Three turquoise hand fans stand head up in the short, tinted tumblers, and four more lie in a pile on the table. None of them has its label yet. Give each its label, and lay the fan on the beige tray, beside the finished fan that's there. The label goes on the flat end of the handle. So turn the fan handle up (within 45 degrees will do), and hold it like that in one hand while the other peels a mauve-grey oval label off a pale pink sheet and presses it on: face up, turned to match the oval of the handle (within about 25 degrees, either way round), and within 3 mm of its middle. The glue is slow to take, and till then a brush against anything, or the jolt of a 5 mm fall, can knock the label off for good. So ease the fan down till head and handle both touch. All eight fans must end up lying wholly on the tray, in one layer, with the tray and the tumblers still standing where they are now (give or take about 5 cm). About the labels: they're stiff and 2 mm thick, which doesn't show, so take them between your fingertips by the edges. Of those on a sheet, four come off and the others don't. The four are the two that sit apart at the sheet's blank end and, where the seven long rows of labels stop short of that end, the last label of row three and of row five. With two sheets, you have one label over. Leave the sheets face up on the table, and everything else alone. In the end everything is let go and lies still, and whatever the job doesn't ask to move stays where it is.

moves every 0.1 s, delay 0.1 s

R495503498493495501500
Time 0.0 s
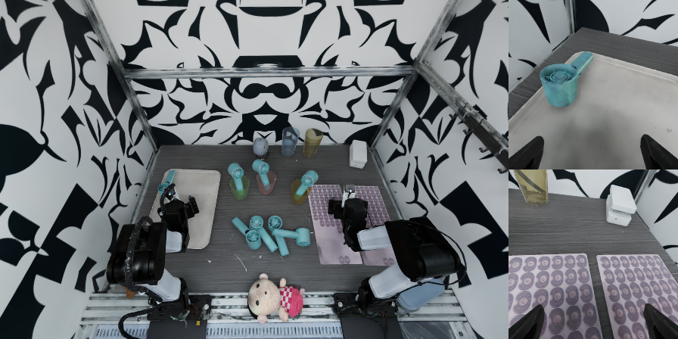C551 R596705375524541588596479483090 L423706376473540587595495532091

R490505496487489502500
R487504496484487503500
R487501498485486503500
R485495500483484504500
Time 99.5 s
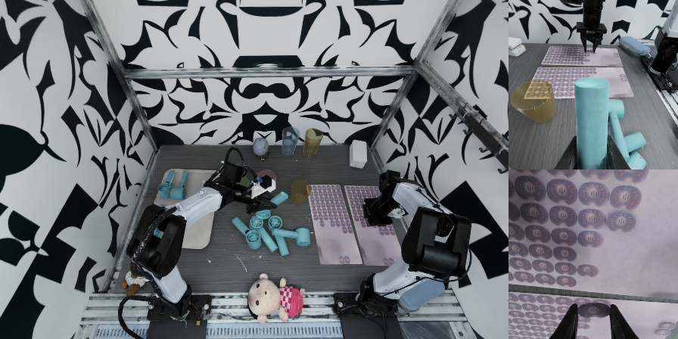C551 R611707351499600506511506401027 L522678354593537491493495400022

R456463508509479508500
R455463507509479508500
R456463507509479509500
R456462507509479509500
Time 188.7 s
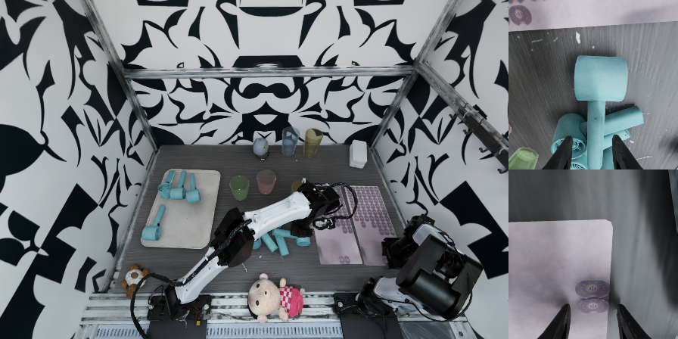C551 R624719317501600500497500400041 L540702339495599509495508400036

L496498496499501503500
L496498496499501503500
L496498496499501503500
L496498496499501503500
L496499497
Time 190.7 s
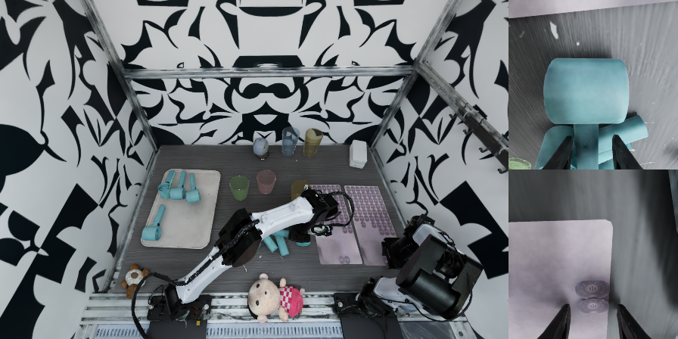C551 R624719317501600500497500400041 L538711338487599505493505400036

L495514505
L495510504499498501500
L495506504
L495504503
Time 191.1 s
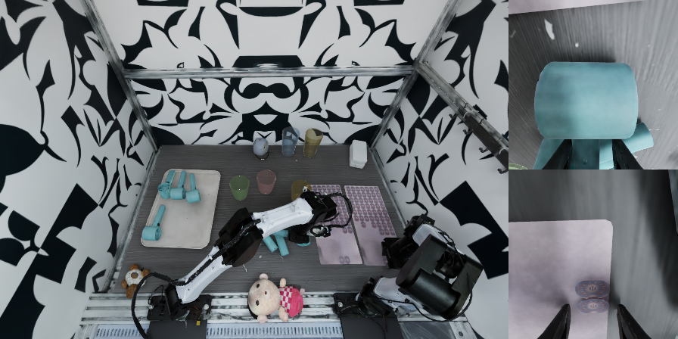C551 R624719317501600500497500400041 L537714338487599505493504400036

L496504503
L495504503
L496504503
L496504503499499500474
L496503503499499500474
L496503501499499501486
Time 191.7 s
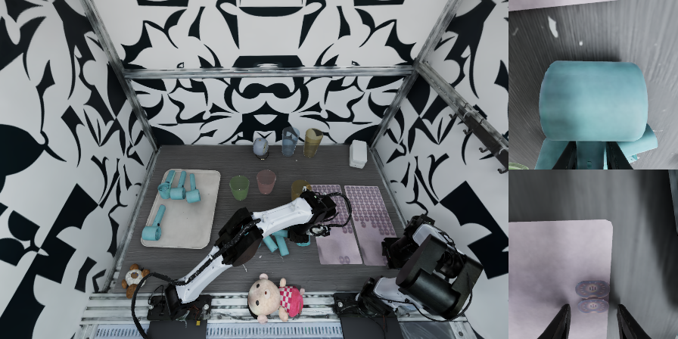C551 R624719317501600500497500400041 L537714339486599506493505400024

L496503500499499501489
L496502500499499501489
L497502499499499501489
L497502500
L497502500
L497495499500499499490
L497488500501499498490
L497480499501499496490
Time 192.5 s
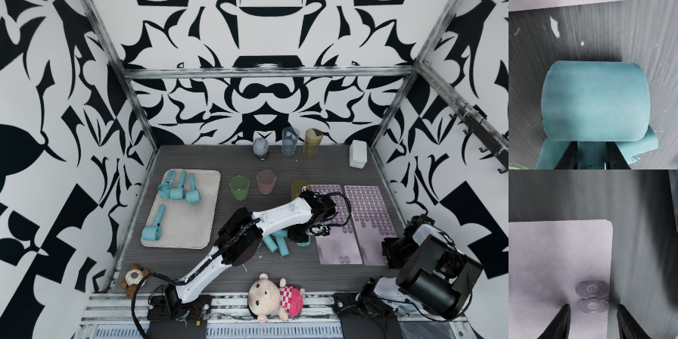C551 R624719317501600500497500400041 L537714339487599506494505400022

L497472499501498495490
L497465498501494494490
L499460497501491492490
L502457495499486491490
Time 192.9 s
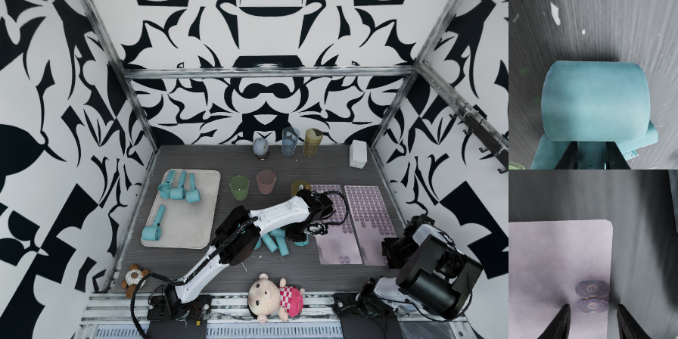C551 R624719317501600500497500400041 L535713339487599504497504400022

L504456492498482489490
L504459491496478489490
L506462492495474489490
L507462493494473489490
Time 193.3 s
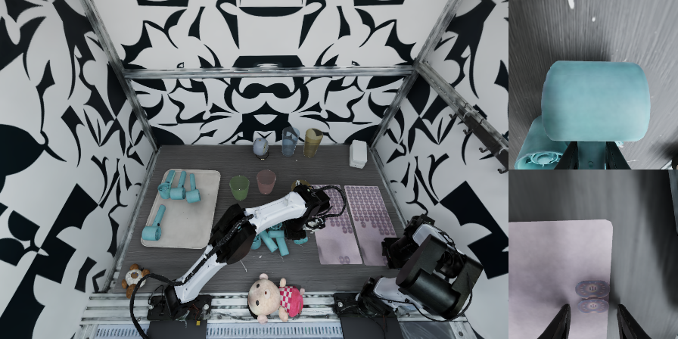C551 R624719317501600500497500400041 L533710338490599497514498401022

L508463494494473489490
L509463493493473489490
L508464492493473489490
L509463493493473490490
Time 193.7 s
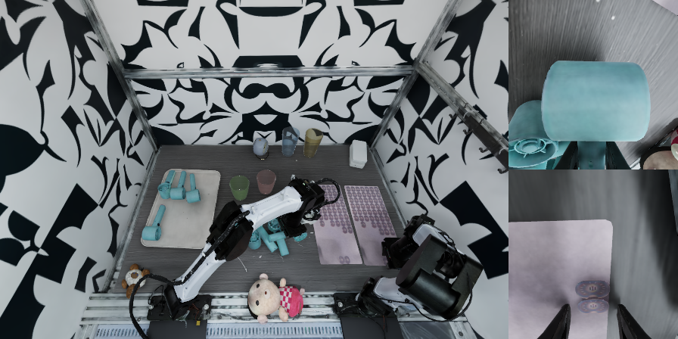C551 R624719317501600500497500400041 L532708337495599486539489409022

L510462493493473490490
R499504499499500501500 L509461493492473490490
R498508499498500502500 L510461493492473490490
R497508498498500502500 L510460494492474490490
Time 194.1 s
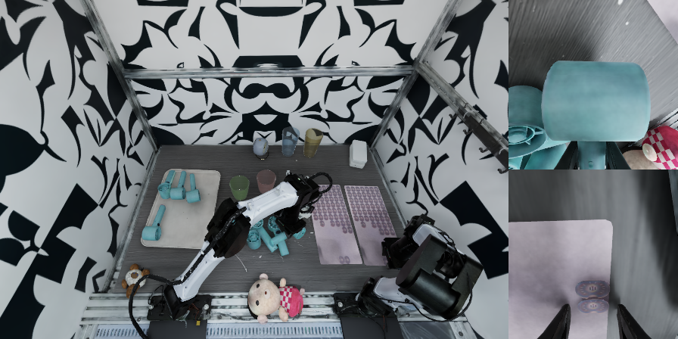C551 R624719317501600500497500400041 L532706336502597477562480424022

R497507498498500502500 L509460493492474491490
R498505498 L508462492491474492490
R498505498 L508463491490474493490
R498505498 L508464491489474494490
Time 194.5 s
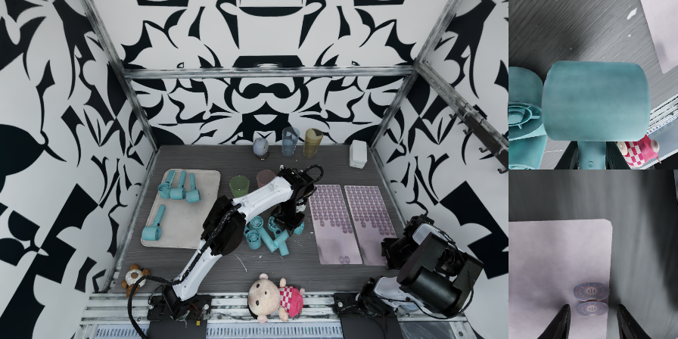C551 R624720316500600499497499400041 L532702337512595470578472445022

R498505498 L508464492489475494490
R498505498498501501495 L507464492488475495490
R498505498499500501495 L506463492488475495490
R498505497498501501494 L507462492488475495490
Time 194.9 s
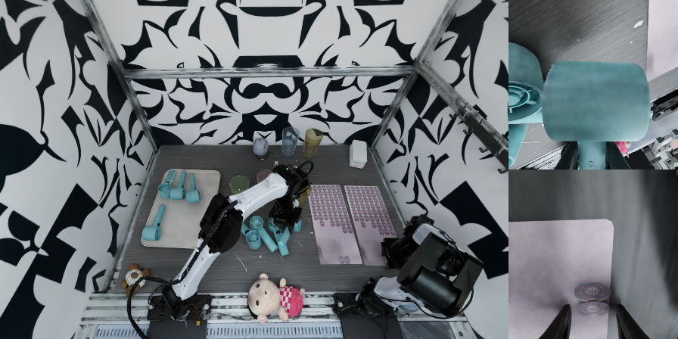C551 R624720317500600500497500400038 L533700337521591463589467470022

R498505496 L507461492487475496490
R498505495497501501495 L508461493487476496490
R498505495497501501500 L508462493486476496490
R498505494497500501494 L508462494486476496490
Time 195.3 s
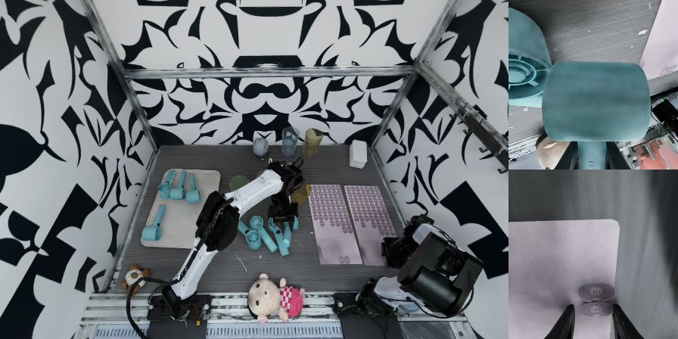C551 R624720317500600501497501400033 L532697337529586458594467497022

R498505494497501501495 L507462494485476497490
R498505494497500501493 L508462495485477497490
R497505494497500501500 L508463496485477497490
R497505494497500501493 L507464496484477497490
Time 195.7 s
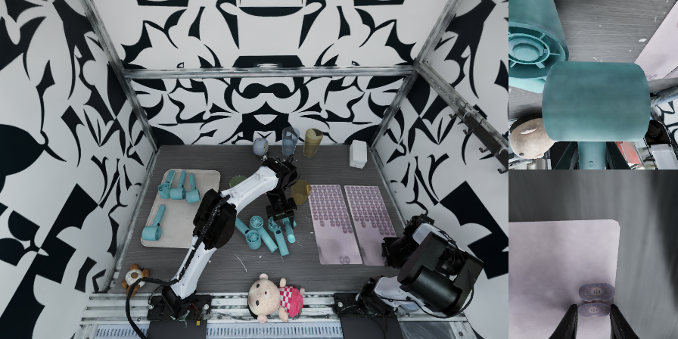C551 R624720318500600501497501400028 L533695338537580453593471524022

R497505494497500501494 L507464496484477498490
R498500494499500499494 L509464498485478497490
R499494495501500497504 L510463499485478497490
R498488495502500497500 L510463499485478497490
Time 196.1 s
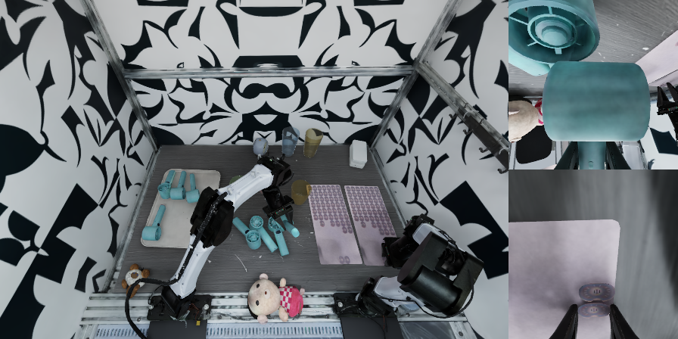C551 R624720318500600501497501400027 L532693338545574450585481548022

R498483494502500497500 L509463500484478497490
R495478494500500499500 L508464500486480496490
R492474493498499501500 L507465500487481496490
R487469496497498503500 L507466499492487495490
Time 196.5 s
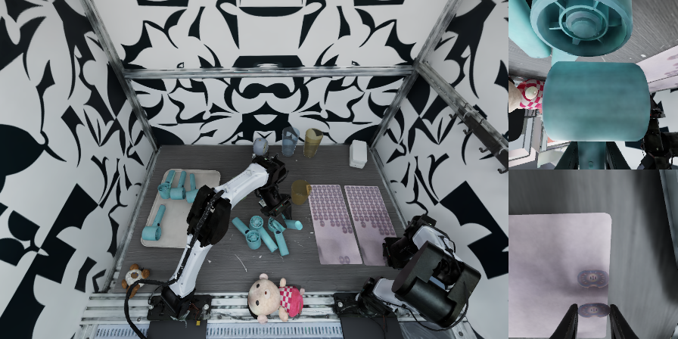C551 R623716317502600503497503400027 L532692340552569449573494568022

R482467498498496503500 L509467498496492494490
R474467501500494504500 L510468497499497493490
R468468501501494505500 L509469495500499493490
R464469503503493505500 L508469495501499493490
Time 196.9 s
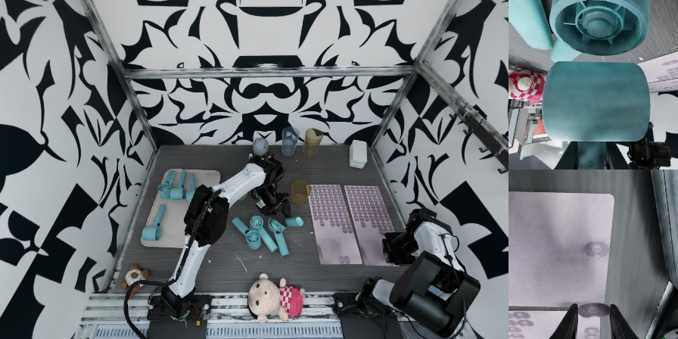C551 R619707318500600503503503400027 L532691341556566450567499574022

R462469504505493504500 L508470495501499493490
R464472504506493504500 L507472495502500494490
R468474503505495504500 L506478497502500495490
R474478502504496504500 L504488498
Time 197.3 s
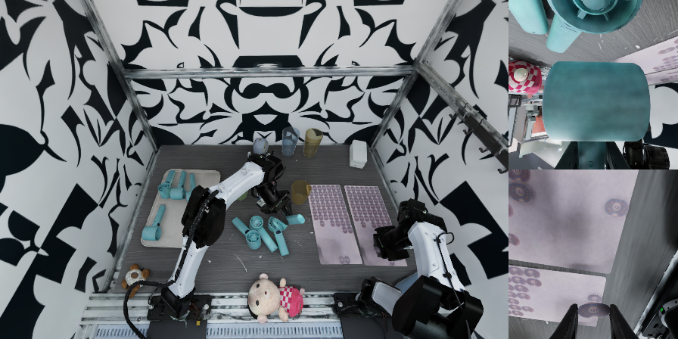C551 R608699320498600509514509401027 L533685341559564452566495575022

R482485500502498503500 L502498497
R486486500502499502500 L501504497
R487487501503499502500 L500504498
R487485502504498501500 L500504499
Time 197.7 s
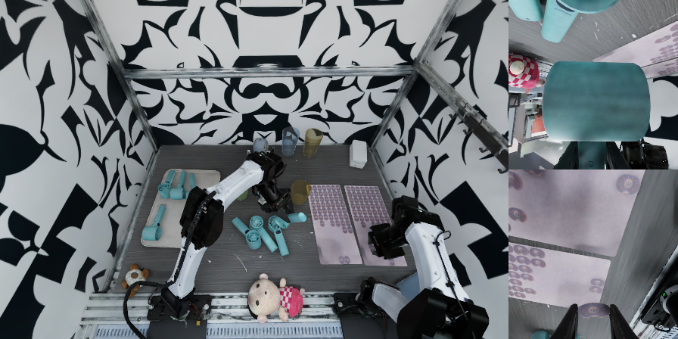C551 R602696321495599510518510402027 L534682340561563452566494575022

R489486502504499501500 L499504500
R490487502504499501500 L499504500
R491488502503499501500 L500504500
R490488502503499501500 L499504500
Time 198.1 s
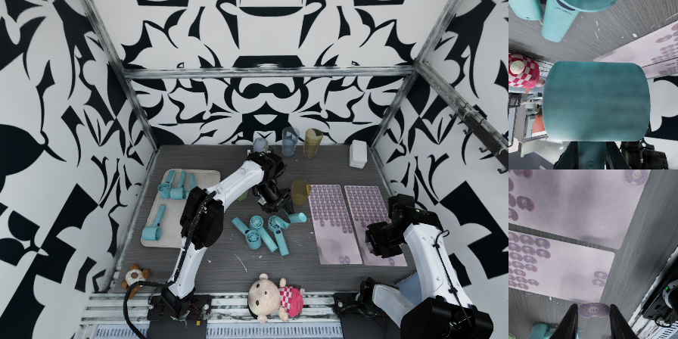C551 R600694321494599512521513403027 L534682340561563452566494575022

R491488502503499501500 L499504500
R494489501503500501500 L499504500
R496491501 L499504500
R497492500 L499504500
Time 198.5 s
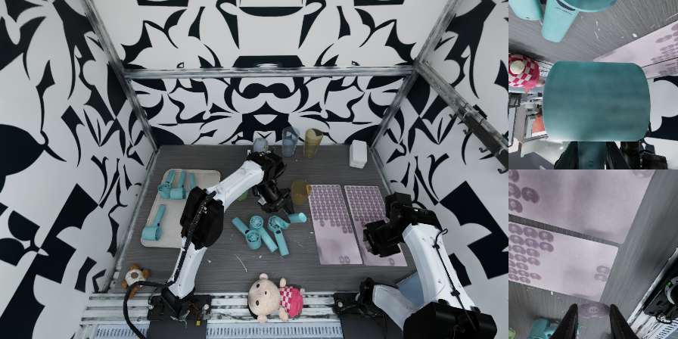C551 R598692322494599513522514403028 L534682340561563452566494575022

R498492501 L500503501
R498492501 L500502501
R498493501 L500502501
R498494500 L500502501
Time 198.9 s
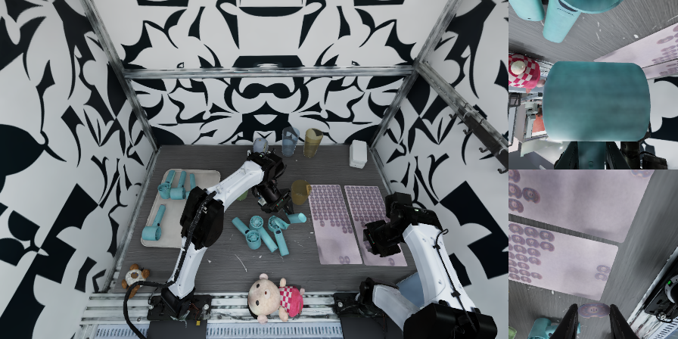C551 R597692322494599513522514403028 L533683340560563451566494575022

R499497499 L500502501
L500502501
L500502501
hold
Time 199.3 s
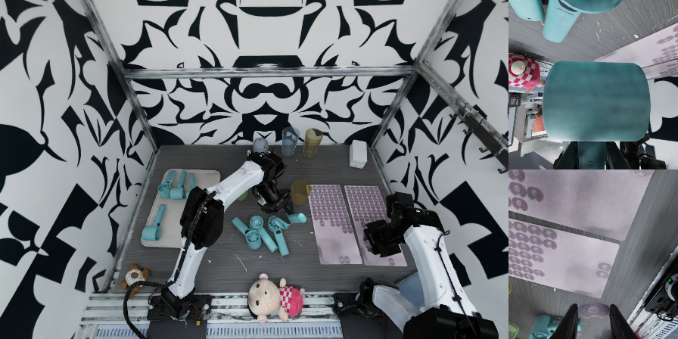C551 R597691322493599515522516404028 L533683340560563451566494575022

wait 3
R489492504503496501500
R477483506505492501500
R468476508507490502500
R466475507508491503500
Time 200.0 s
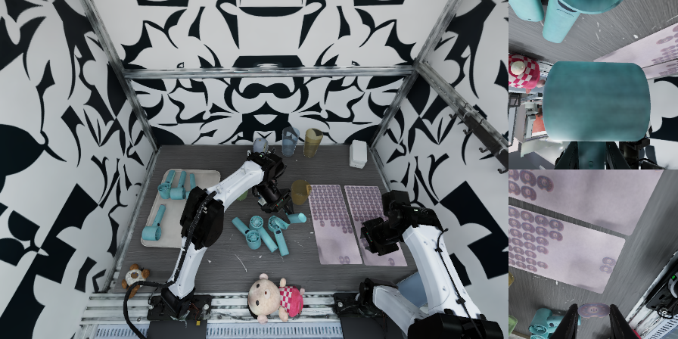C551 R593687323492598518529519406028 L533683340560563452566494575022

R466476505507492503500
R466477505506492503500
R466477505507493503500
R467477507507493504500
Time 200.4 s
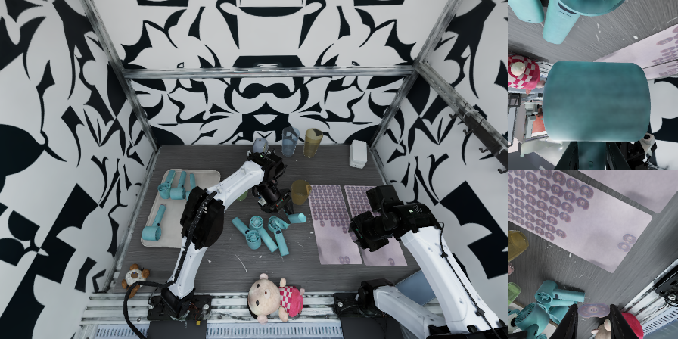C551 R580679325485596524541528413028 L533683340560563452566494575022

R468478507507493503500
R468477510508493502500
R467477511509493502500
R466477513509493502500
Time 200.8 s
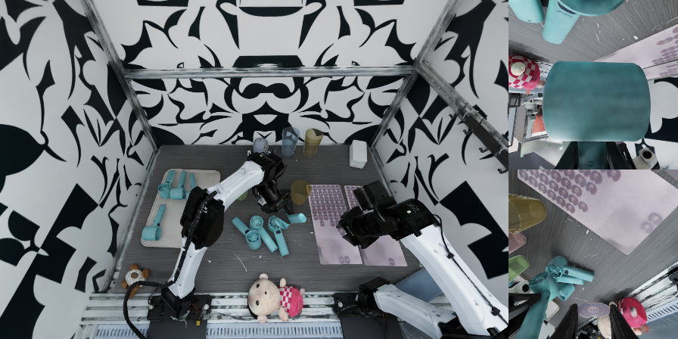C551 R568671326477593528551536422028 L533683340560563452566494575022

R465477514510493502500
R464477515511493502500
R463479515512492502500
R464481516511493502500
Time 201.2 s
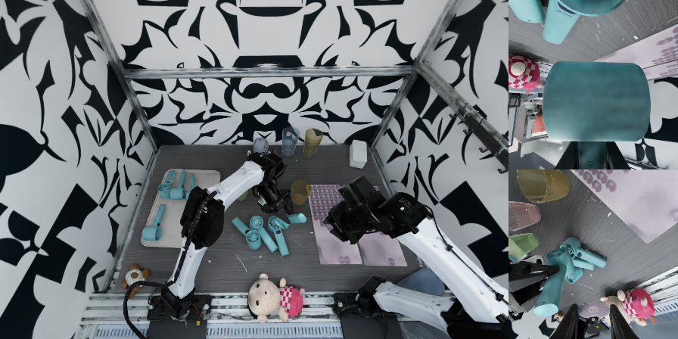C551 R556664327471591531559542431028 L533683340560563452566494575022

R474486515510496502500
R476489515509497502500
R478491514508498502500
R477491514508497502500
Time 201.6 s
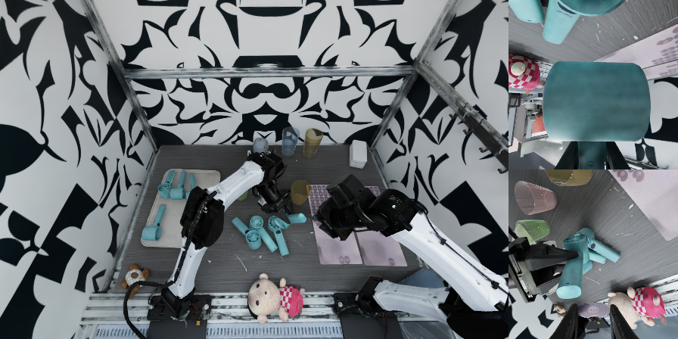C551 R548660328467588534564547439028 L533683340560563452566494575022

R483493513507499502500
R486496513506499502500
R487497512506499502500
R485498512506499502500
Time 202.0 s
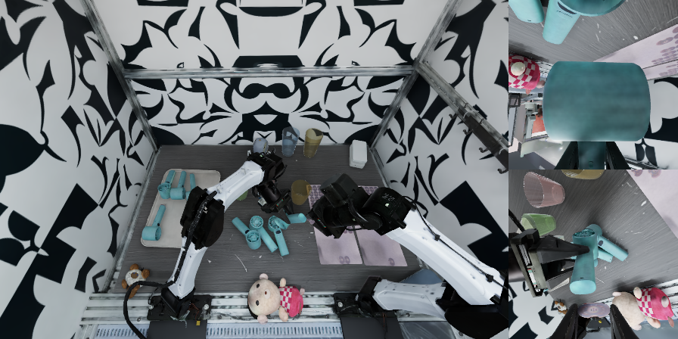C551 R543659330465587535565549442028 L533683340560563452566494575022

R486498511506499502500
R489501511505500501500
R492504511504500500500
R493508510
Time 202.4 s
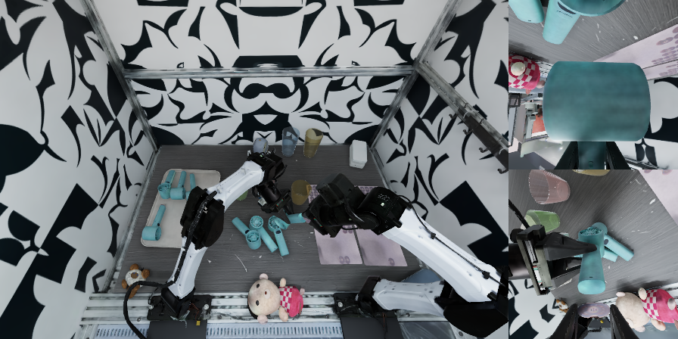C551 R541659331464586536565551444028 L533683340560563452566494575022

R494509509
R496508508
R496505507
R496504507
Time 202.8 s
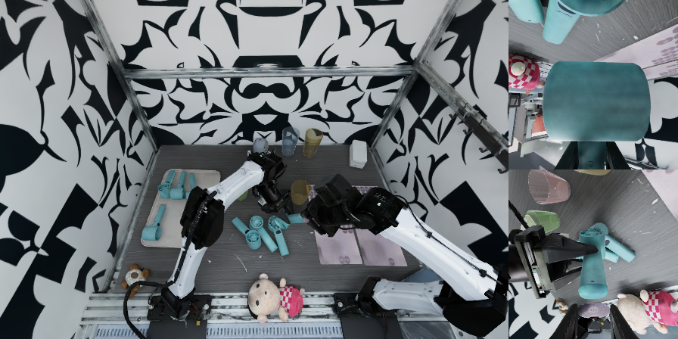C551 R540660331464586536565551444028 L533683340560563452566494575022

R497504507
R497504506
R498504505
R498503504
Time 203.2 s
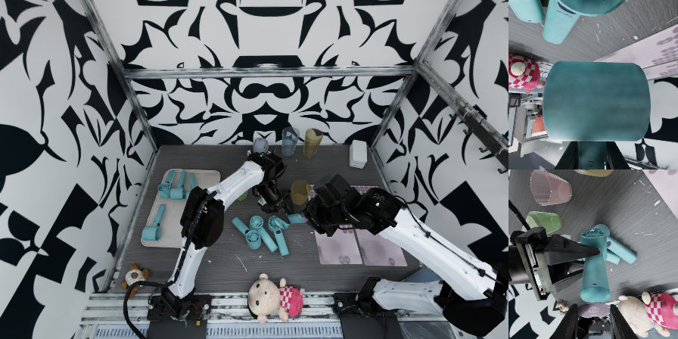C551 R540661332464585537565552445028 L533683340560563452566494575022

R499501503
hold
hold
hold
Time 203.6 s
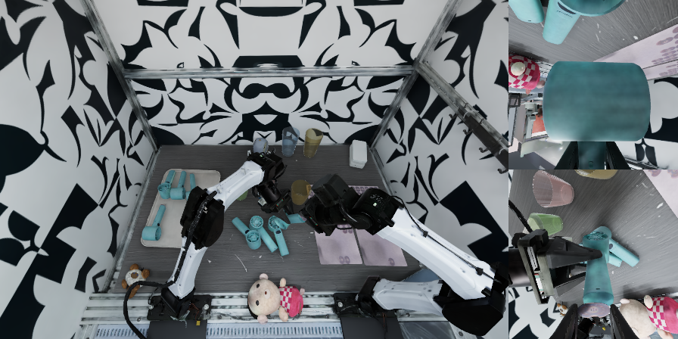C551 R539661333464585539565552445028 L533683340560563452566494575022

hold
R501502498
R501504497
R500504498
R499502499
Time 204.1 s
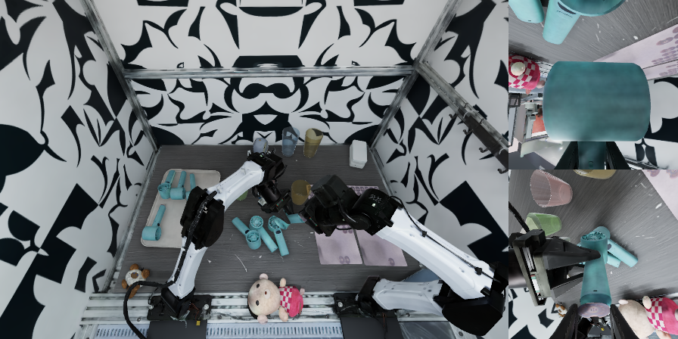C551 R539663333465586538566551445028 L533683340560563452566494575022

R499501500
R499502500
hold
hold
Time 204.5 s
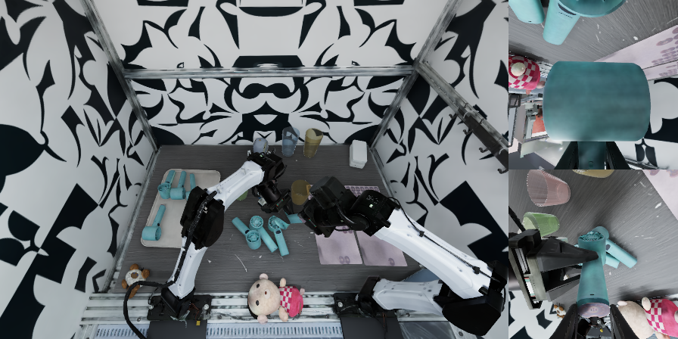C551 R539664333465586538566551445028 L533684340560564452566495575022

R500498499
R500497499
R500498499
R500498499
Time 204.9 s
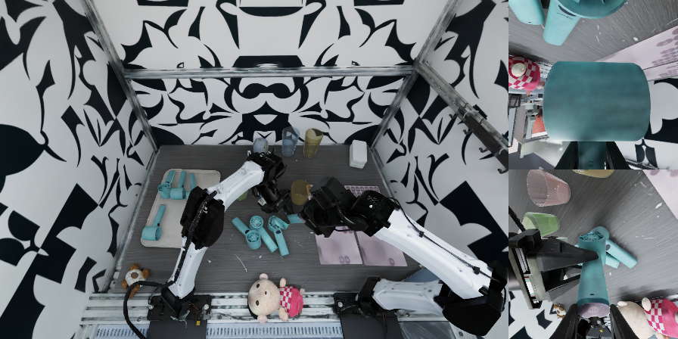C551 R539664333465586538566551446028 L533684340560564452566495575022

R501498500
hold
hold
hold
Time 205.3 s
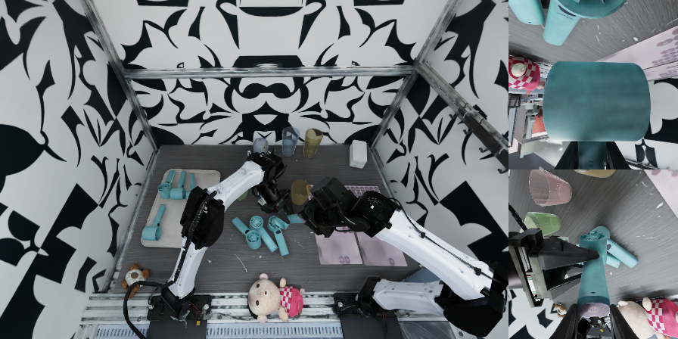C551 R539664333464585538566552446028 L533684340560564452566495575022

R500501501
R499501502
R499503502
R499504502
R499504501
R499503500
R499503500
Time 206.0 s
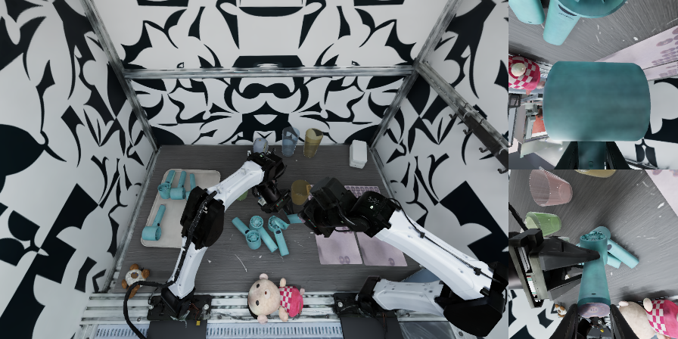C551 R539664333464585539566553446028 L533684340560564452566495575022

R499503501
R500503501
R499503501
R499503500
R499503500
R499502500
hold
L501498499
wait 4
R503498498498500499500
R506495495 L501498499
R505493496 L501498499
